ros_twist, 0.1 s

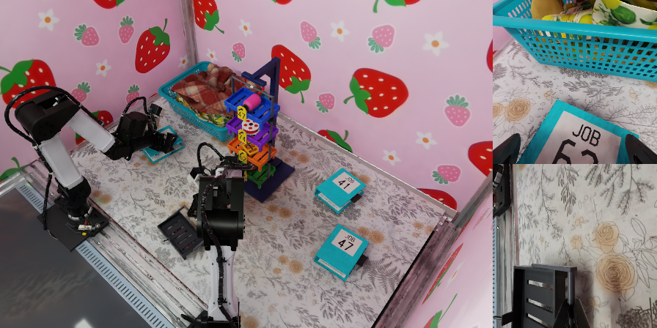R 207 20 46, -43 57 -70, 80 -12 -58, 6. L 370 331 63, 85 22 -48, 23 -97 -4, 95. Camera -173 -534 1025, 49 43 -76, 65 -76 -1

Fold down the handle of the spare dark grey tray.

right_twist: {linear: {x: 0.003, y: 0.005, z: -0.027}, angular: {x: 0.05, y: 0.44, z: 0.02}}
right_gripper: {position: 0.000}
left_twist: {linear: {x: 0.000, y: 0.000, z: 0.000}, angular: {x: 0.00, y: 0.00, z: 0.00}}
left_gripper: {position: 0.095}
